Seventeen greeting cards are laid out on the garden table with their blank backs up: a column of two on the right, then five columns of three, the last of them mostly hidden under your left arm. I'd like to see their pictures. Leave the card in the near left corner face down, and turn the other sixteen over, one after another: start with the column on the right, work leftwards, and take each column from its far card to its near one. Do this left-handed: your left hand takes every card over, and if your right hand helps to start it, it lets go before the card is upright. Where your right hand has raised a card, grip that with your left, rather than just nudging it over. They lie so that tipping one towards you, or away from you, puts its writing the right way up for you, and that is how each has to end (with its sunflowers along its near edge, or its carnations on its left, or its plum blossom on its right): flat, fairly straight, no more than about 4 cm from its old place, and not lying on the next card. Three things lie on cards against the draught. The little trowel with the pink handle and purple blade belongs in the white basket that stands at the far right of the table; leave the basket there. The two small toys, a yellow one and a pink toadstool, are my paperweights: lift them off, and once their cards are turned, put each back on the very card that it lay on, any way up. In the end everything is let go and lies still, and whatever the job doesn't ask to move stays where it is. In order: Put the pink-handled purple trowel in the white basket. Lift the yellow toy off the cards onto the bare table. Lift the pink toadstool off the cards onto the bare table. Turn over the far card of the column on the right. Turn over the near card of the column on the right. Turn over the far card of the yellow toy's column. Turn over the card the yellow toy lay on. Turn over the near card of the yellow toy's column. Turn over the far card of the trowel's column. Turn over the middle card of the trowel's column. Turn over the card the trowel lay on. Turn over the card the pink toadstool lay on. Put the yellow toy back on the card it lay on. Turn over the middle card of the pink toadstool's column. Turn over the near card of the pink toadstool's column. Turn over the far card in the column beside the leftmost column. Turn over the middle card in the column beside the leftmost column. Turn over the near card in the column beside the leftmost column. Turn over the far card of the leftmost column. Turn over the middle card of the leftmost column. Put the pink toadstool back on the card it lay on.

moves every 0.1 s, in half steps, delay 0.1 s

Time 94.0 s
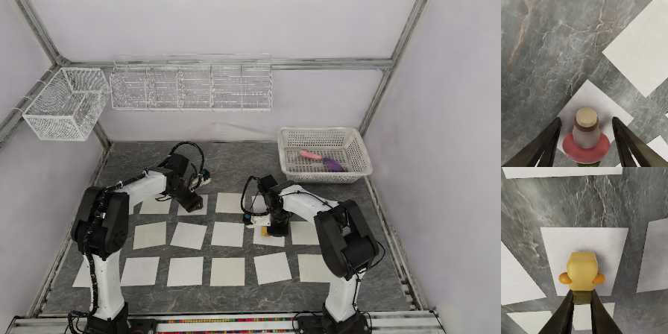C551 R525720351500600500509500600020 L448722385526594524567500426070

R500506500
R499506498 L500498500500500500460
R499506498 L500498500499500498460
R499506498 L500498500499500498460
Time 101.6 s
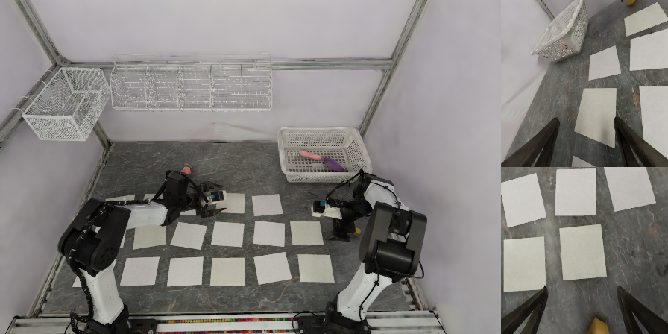C551 R565712352450586501507503600091 L478705379579544542513555417075

R471524500504492517500 L609464407609576482500
R478526500503496512500 L604480400607574483500
R481526496500496510500 L596482403605566480500
R483522492498498508500 L589478406602562479500
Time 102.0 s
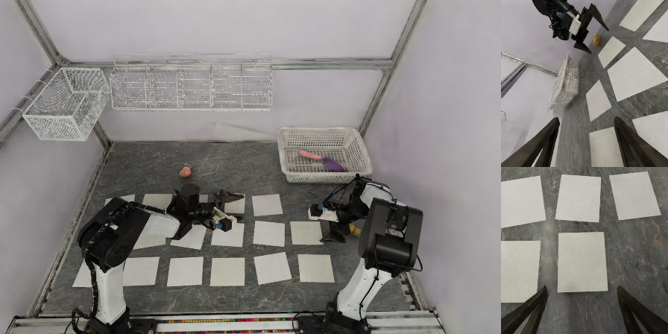C551 R562716353445584501502500600091 L496701365595521523493587451075

R485512496498498508500 L566480426585548479500
R484508494497498509500 L549480445570536482500
R483504492496500508500 L526480470546520486500
R483504492496500508500 L512488485530512491500
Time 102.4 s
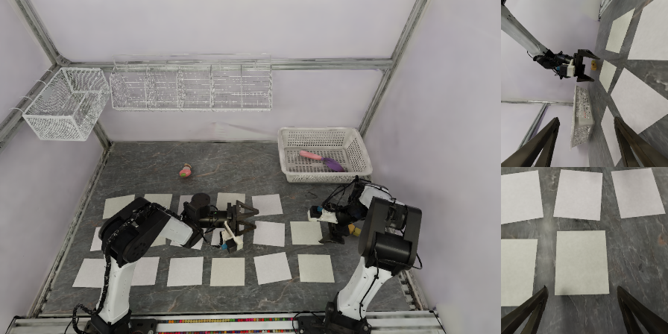C551 R562718353445584502502499600091 L507699353600507503494599491075

R483502492496500508500 L503498491517506496500
R484502491496500508500 L502502496511504498500
R484502491496500508500 L501506497506502498500
R490502492496500505500 L501508497
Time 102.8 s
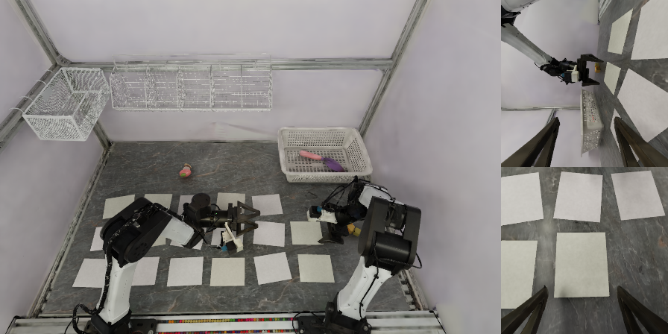C551 R561718353444583502501499600091 L508698352600505501495600497075

R493500493 L501508497
R497500495 L501508497
R499500496 L502504499
hold
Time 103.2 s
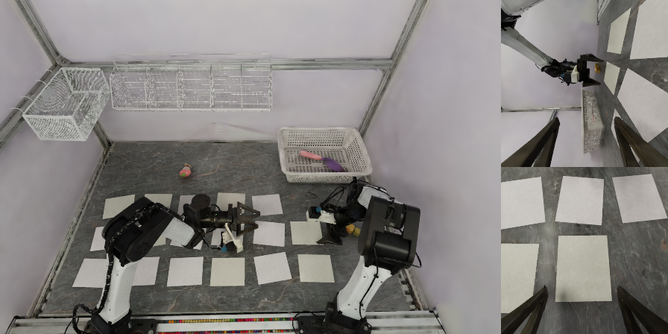C551 R560718353442582501501500600091 L508698352600504501496600498075

hold
hold
hold
hold
